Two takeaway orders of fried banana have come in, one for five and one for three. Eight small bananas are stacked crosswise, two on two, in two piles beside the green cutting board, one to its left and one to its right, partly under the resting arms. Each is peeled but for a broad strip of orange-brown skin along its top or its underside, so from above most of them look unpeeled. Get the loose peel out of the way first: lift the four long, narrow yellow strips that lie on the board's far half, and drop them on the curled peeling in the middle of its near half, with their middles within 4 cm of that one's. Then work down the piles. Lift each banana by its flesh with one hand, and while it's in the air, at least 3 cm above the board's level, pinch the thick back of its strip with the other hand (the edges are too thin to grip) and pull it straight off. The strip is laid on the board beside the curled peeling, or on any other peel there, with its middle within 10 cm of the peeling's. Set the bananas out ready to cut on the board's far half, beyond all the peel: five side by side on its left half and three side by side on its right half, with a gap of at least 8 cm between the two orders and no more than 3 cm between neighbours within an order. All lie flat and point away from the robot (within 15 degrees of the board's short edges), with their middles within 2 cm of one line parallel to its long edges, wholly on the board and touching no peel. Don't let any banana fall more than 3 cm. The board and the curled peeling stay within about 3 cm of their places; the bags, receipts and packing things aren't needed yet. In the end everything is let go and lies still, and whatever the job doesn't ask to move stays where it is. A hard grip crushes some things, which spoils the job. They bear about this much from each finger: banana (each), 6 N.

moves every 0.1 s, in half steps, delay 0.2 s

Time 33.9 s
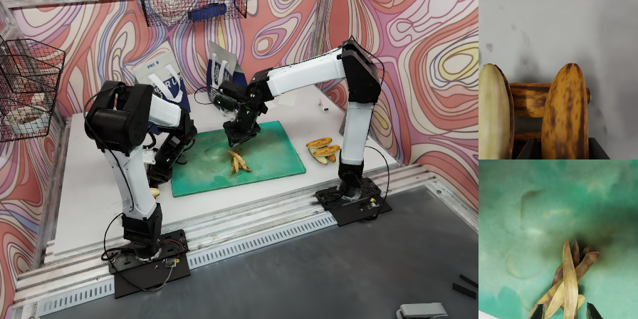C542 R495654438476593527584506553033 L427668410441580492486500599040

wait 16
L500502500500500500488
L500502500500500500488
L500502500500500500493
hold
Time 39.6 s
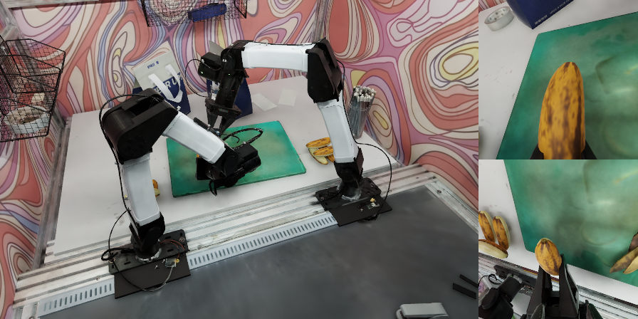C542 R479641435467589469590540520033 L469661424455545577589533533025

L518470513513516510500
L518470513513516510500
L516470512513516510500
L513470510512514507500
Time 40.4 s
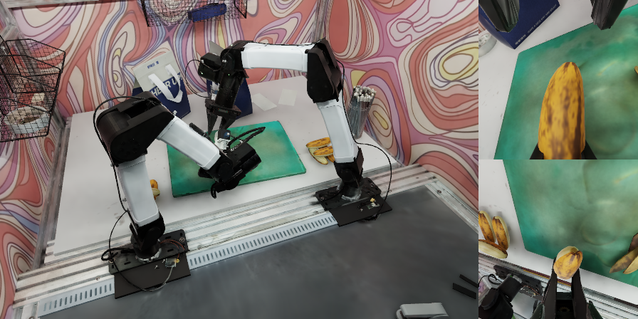C542 R479642435468589469590539520033 L474660427464542583590540519025

L496474502512498500500
L496476502512498500500
L496484502508498498500
L497494501
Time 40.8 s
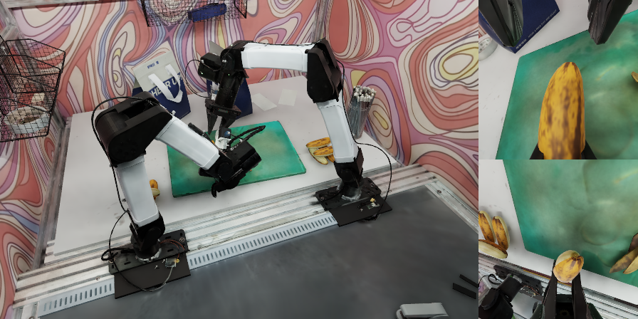C542 R479642435468589469590539520033 L474657427464538585590539520025

hold
hold
hold
hold
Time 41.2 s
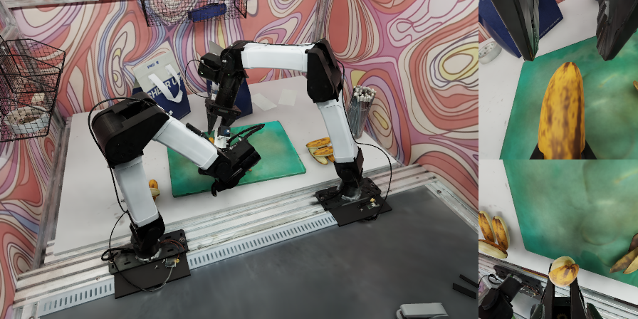C542 R479642435467589469590540520033 L474656427464537585590539521025

R497508494
R494514487497498498500
R493522480495498497500
R493530475493498496500
R494530474493498496500
R498526476492498498500
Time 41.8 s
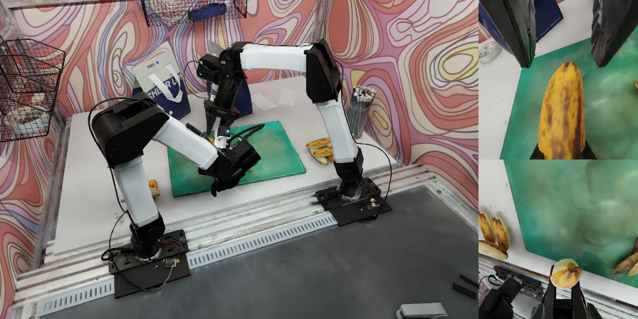C542 R477643434468589469590539520033 L473656427464537585590539521025

R497524482492498498500
R497524485492498498500
R496526486494498499500
R496526486494498499500
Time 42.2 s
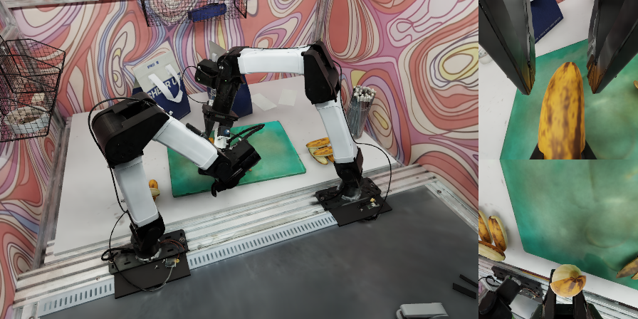C542 R477646433468589468590539520033 L473656427464537585590539521025

R497522485494498499500
R499516486494498499500
R502512485495498497500
R504512486495498497500
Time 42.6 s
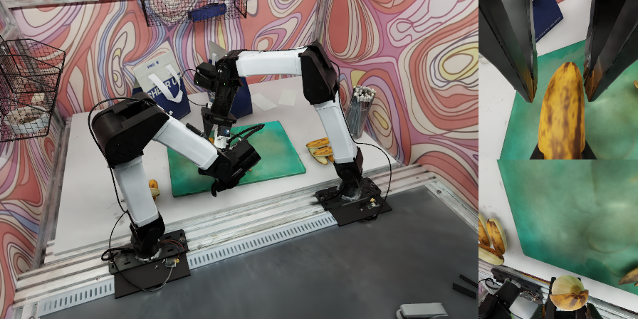C542 R476648433468589467590540520033 L473656427464537585590539521025

R506512485495498497500
R505510487
R504508489
R502502492
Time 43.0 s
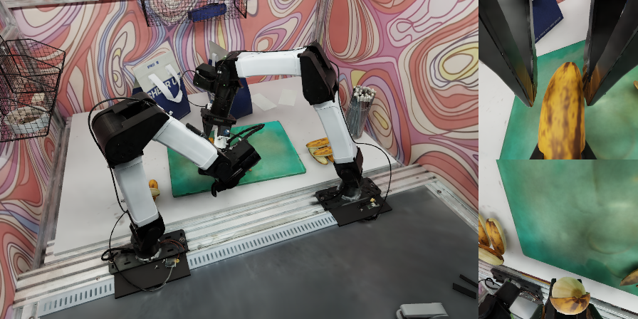C542 R476649432469589466590539520033 L473656427464537585590539522025

R503502495
hold
hold
hold
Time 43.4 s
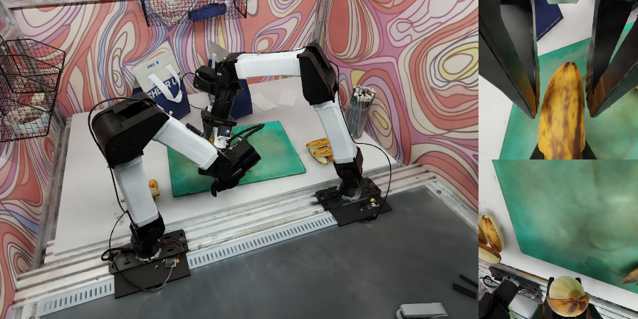C542 R476650431470589465590539520033 L474656427464537585590538521025

hold
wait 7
R499498502500500500486
R499498502500500500486
R499498502500500500492
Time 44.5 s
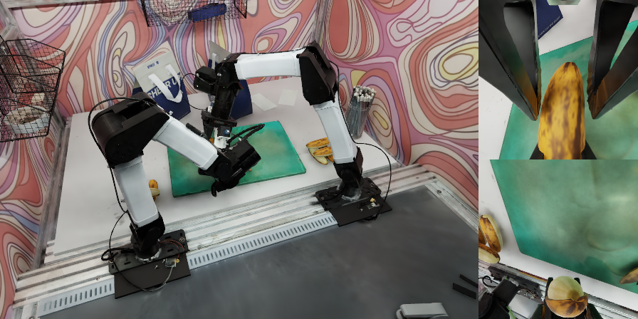C542 R476650431470589465590539520028 L474657427464537585590539521024

hold
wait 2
R499498502500502500493
R499498502500502500493
hold
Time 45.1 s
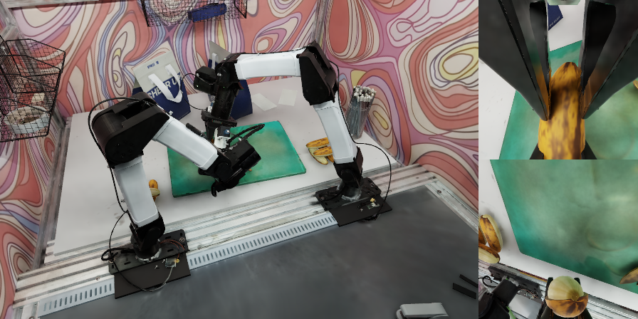C542 R476649431470589465590539519017 L474657427464537585590539521024

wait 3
R502492501
R504488500
R507480500
R510472499
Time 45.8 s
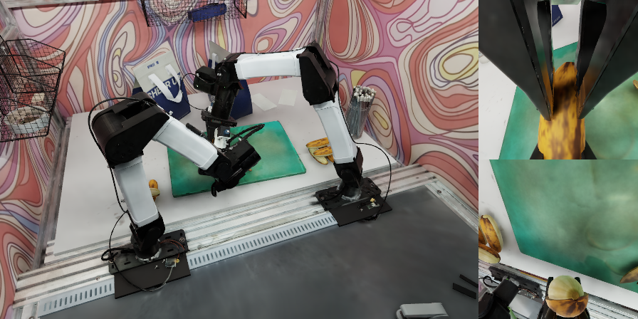C542 R476649431470589465590538519016 L474657427464537585590538521024

R513456521
R515440546
R530442564504498500500
R547464571504498493500
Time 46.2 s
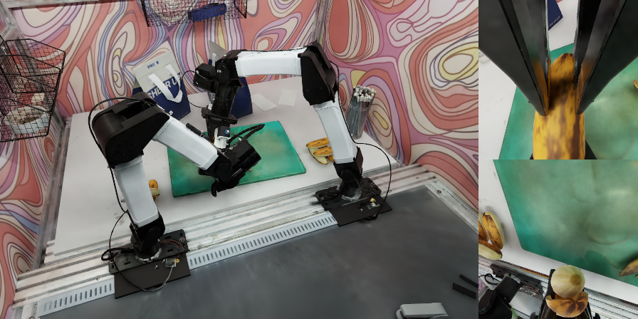C542 R476641435467588466590541518016 L473657427464537585590539521024

R575508546503494479500 L499502513496498495500
R589536526504494472500 L498504527492498491500
R599550516509492468500 L501504538490498485500
R578536508509492477500 L508498535494498487500
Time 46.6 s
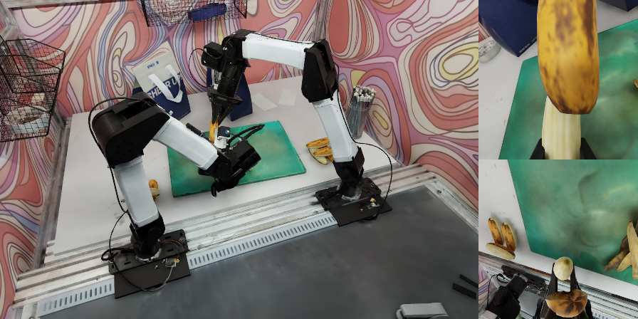C542 R485640443473591468592534518015 L472658428463540584590538521024

R576514516515494486500 L516494544492500482500
R580506521519494488500 L519494555488500477500
R595514523521496484500 L512496567486498471500
R570510522518496489500 L517494551490500478500
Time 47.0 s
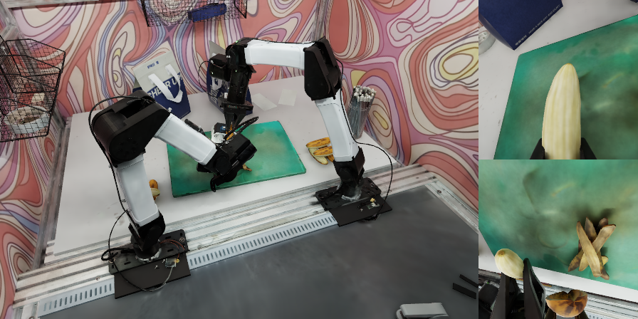C542 R495645444483594469595524519015 L471659433463546581591534522024

R569516524517494487500 L519498548490502478500
R573520526520494486500 L518498552486502476500
R591526527520494481500 L513498565484500472500
R570514522517496487500 L512496551489500480500
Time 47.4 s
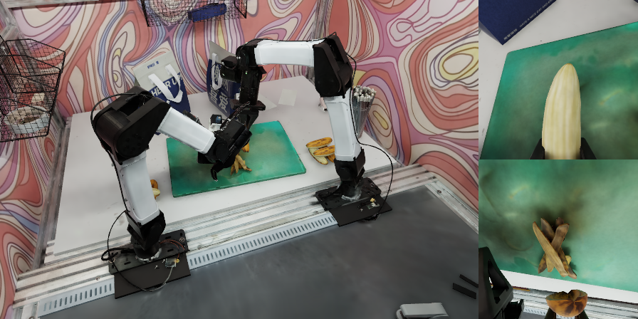C542 R507649446491596475597514521015 L471660441466557575594525524024

R568512526519494488500 L516498548487502479500
R574518524518494485500 L515502550483502477500
R586524522517494482500 L511500562484500472500
R564514521515496486500 L510498575482498467500
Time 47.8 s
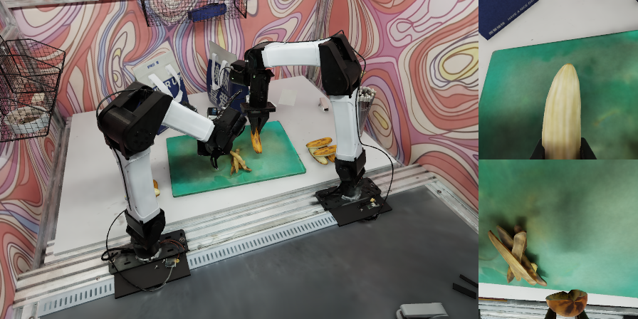C542 R515652449497598479597507522015 L471661447470564570595518524024

R538504515513494494500 L513502574481500466500
R519498511511494497500 L516500560484502472500
R516496505507494500500 L515514541488502477500
R517496503505496499500 L517524526490504481500
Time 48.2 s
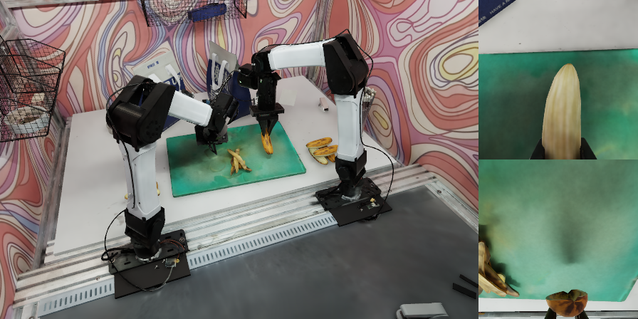C542 R522654451502599484598501522015 L470662459477575562596507527024

R516496500505496499500 L515528527493502484500
R513496501 L512518528497500485500
R508498502 L514506529503500488500
R503500502 L515498527507500488500
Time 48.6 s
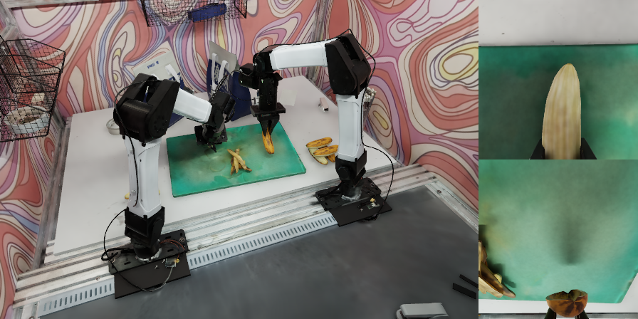C542 R523654451503599486597501523015 L470669459480580556596506526024

L515496527509500489500
L513498526510500490500
L509502524509500492500
L509506521508500493500
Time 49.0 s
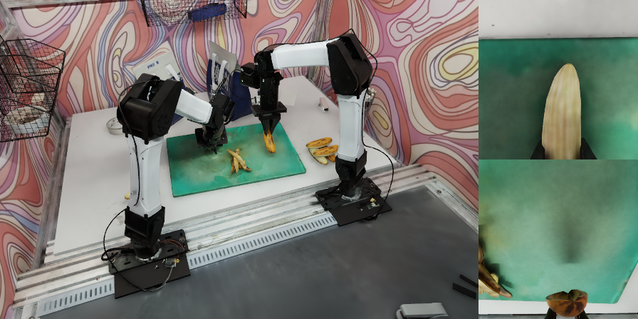C542 R523654451503599486597500524015 L471671460482580557597504526024

L504508516506500494500
L504504514506500494500
L504498514506500494500
L504494514506500494500
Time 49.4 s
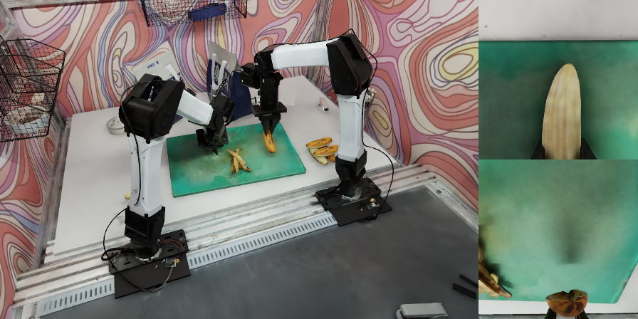C542 R523654451503599486597500524015 L472672461482580557597503526024

L505494515506500494500
L504494514506500494500
L505496512505500496500
L502496508
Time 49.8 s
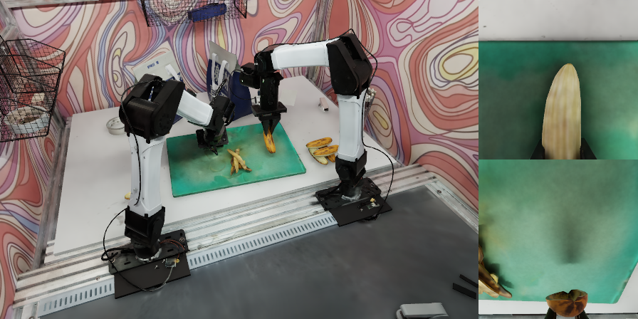C542 R523654451503599486597500524015 L472672462483580558597502526024

L502498504
hold
hold
hold
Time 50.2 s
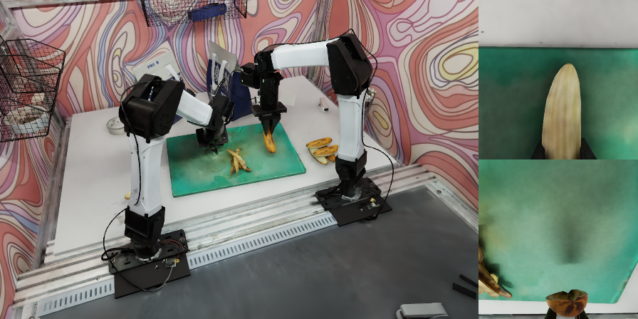C542 R523654451503599486597500524015 L472672463484579559597500526024

hold
L500500500500500500511
L500500500500500500511
L500500500500500500507
hold
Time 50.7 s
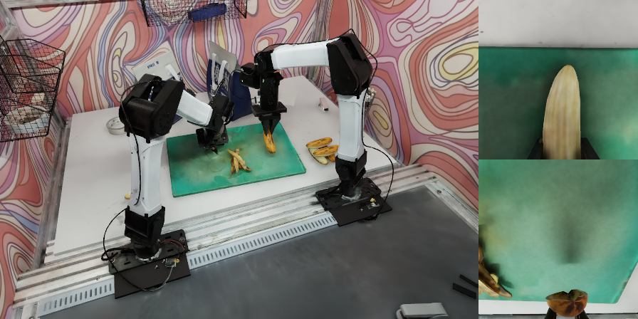C542 R523654451503599486597500524015 L472672463484579559597500526034

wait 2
L503480499
L505460499
L509436496
L514414496
R477506491492500498500 L511398485
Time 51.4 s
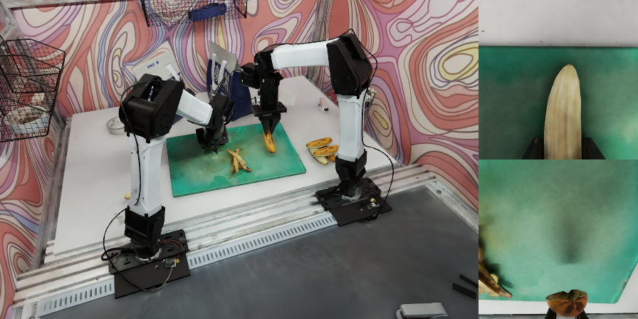C542 R523654451503599486597500524015 L472671463483580558597501526035

R453512482486500496500 L505394475
R438530471476500493500 L491420456501488498505
R433546457468500491500 L476446445498476496505
R458536460473502491500 L476470454497478498500
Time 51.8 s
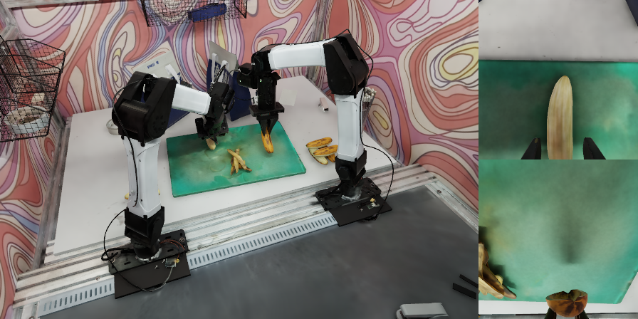C542 R517656450505598481597500525015 L472658460484580558596499528038

R480538463476502493500 L465480445497468498500
R495540465478502494500 L454482432497460498500
R498532471482502494500 L444480417496452495500
R500530477487502495500 L441478410496448495500
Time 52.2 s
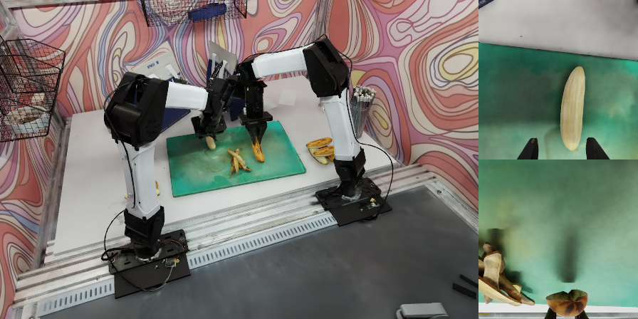C542 R513661446506596472597501524015 L469656455479581554592498540039

R497518485492500498500 L439478409496446495500
R497510489 L436482407495444497500
R496508491 L435486405495444497500
R499508490 L433484404494444499500
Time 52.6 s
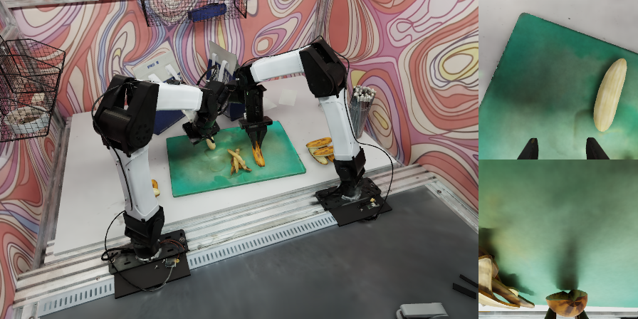C542 R514664445507595468597501524015 L460654443469584544577494564039

R498508492 L431484403494444499500
R500508493 L431484403492444498500
R500506496 L428486401492444498500
L425486401491442499500
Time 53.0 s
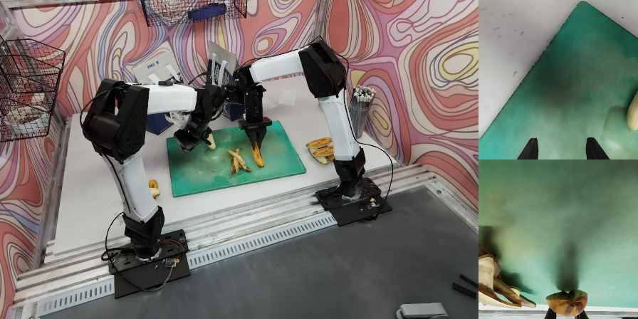C542 R513665444508594467597500524015 L453653431463586534558493581039

L427486398489444498500
L433488397488444497500
L435490393487446495500
L437490392487446495500
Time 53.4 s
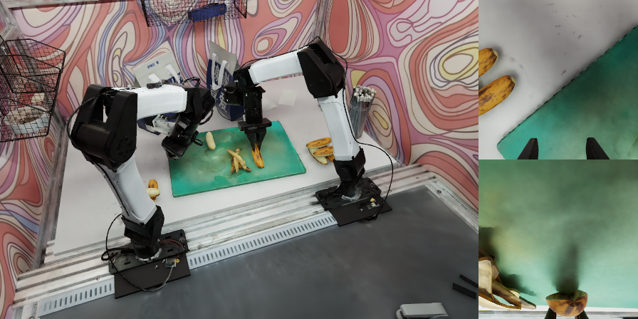C542 R513665444508594467597500524015 L444651421458588522533493594039

L455492414488462497500
L461492420488466497500
L465494424486468496500
L461494424486468496500
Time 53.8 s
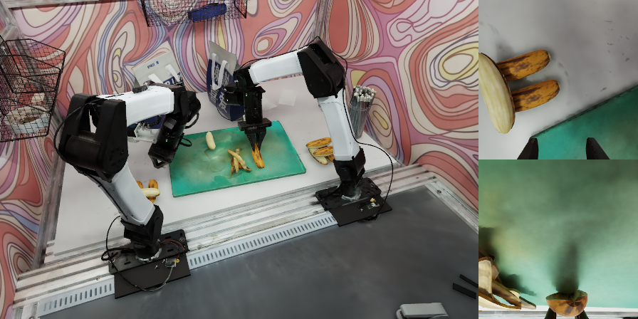C542 R513665444508594467597500524015 L438650412458590513515493599039

L471494435487476499500
L478494439488480500500
L480496442488484500500
L479494444488484500500
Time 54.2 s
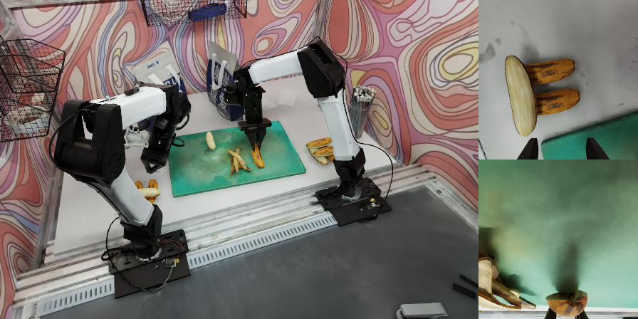C542 R513665444508594467597500524015 L433650406459591505500494600039

L480494447488484500500
L482494451488486500500
L482496451487488499500
L483496449488488500500
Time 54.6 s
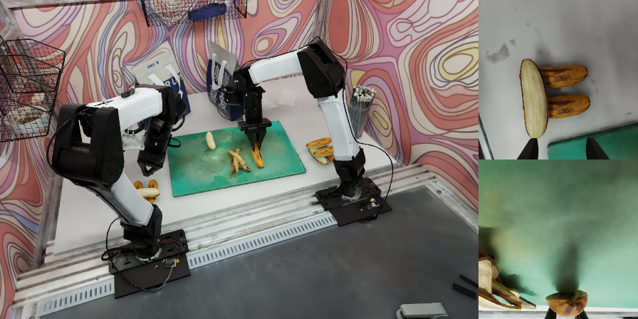C542 R513665444508594467597500524015 L431649403460591502493495600039

L486496453488490500500
L490496457488494500500
L491496463488496500500
L495496465487498502500
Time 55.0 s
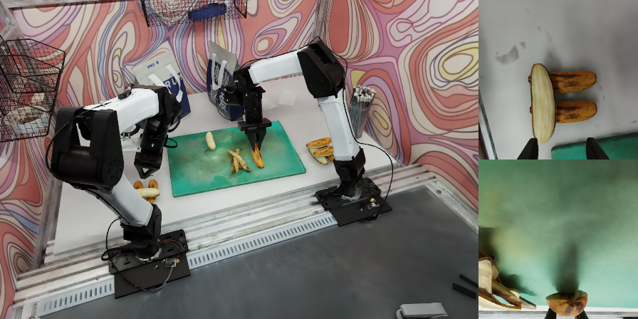C542 R513665444508594467597500524015 L430649402460592500489495599039

L495496465489498503500
L496496467489498503500
L496496470492498502500
L498496480493500500500
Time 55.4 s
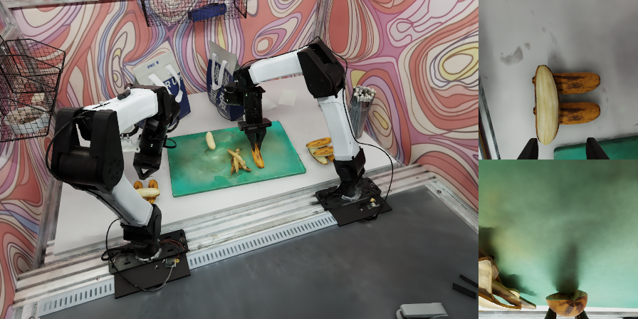C542 R513665444508594467597500524015 L429649399460592497488498599039

L498498487
L500500496
hold
hold
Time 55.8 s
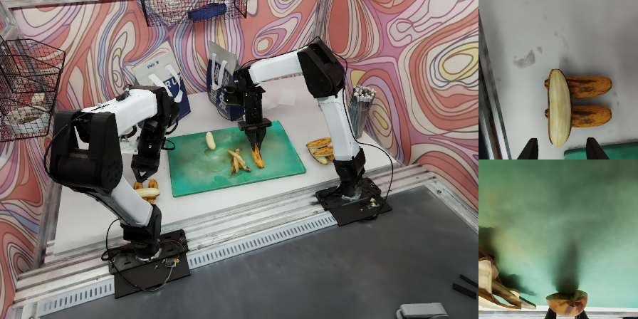C542 R513665444508594467597500524015 L429649397460591494487500599039

hold
R502500501500500500516 L499522502499500509500
R502500501500500500516 L498542503499502518500
R502480501500500500510 L499562506500500521500
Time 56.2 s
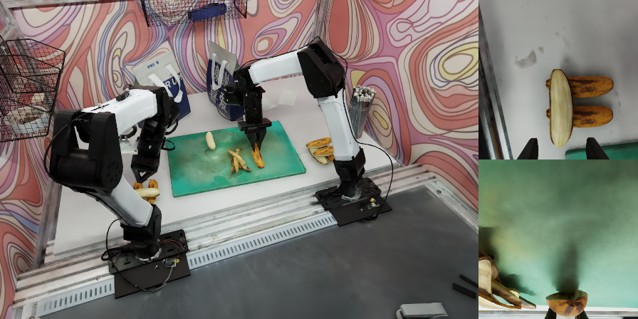C542 R513665444508594466597500524026 L429650396459591493487502599039

R502462501 L497560517505498519500
R499460502 L496542523511498513500
R495454504 L497534526513498510500
R496458502 L498530524512498507500
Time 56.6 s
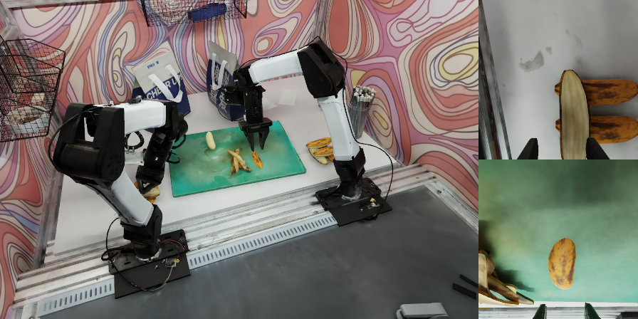C542 R514663443510593465597499524030 L429659394453588489488506599039

R498458503 L498532520509500505500
R495462504 L499524518509500505500
R494466506504502509500 L499518518509500505500
R492470509505506515500 L500516516509500505500
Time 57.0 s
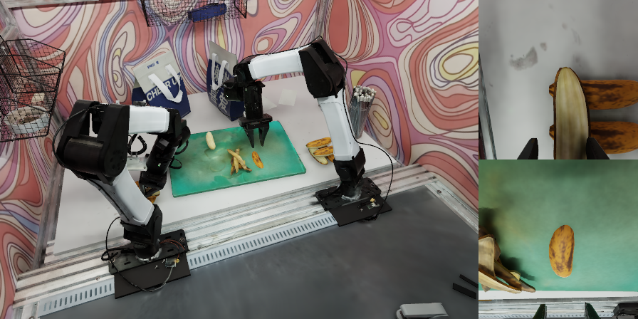C542 R514659443511593464597498524030 L429663395452587491487504599039

R491470511505508519500 L496518514506500506500
R490468513508508523500 L497520512506500506500
R488470516508510526500 L497520512504502505500
R487474518508508523500 L497516512504502505500
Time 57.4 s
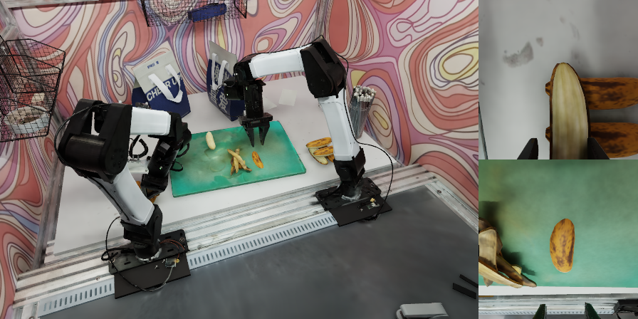C542 R514658442508593464597500523030 L430666396452587491487503599039

R486478517507506520500 L497508512506502506500
R487480515507504516500 L497504512506502506500
R489480512507504516500 L496502511504500505500
R490480513506504513500 L494502510504500505500
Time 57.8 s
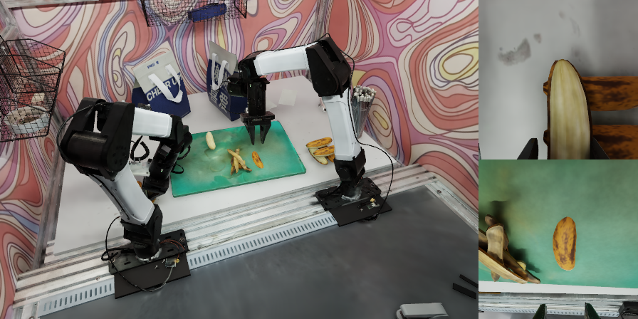C542 R514657443503593464598505521030 L430668396452587492487502599039

R490480513506504513500 L494500510504500505500
R490482513507502511500 L495500509
R492488509505502507500 L497500505
R495494504
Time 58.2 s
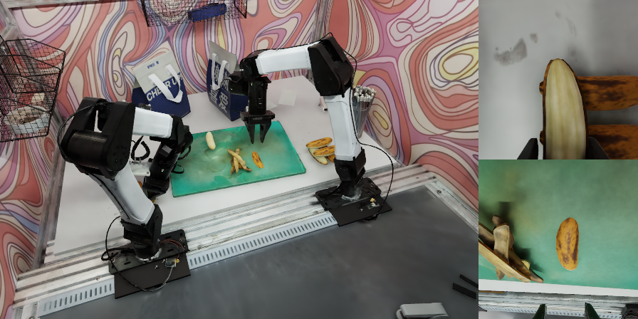C542 R513656444499594466598508519030 L430668397451587493487501599039

hold
hold
hold
hold
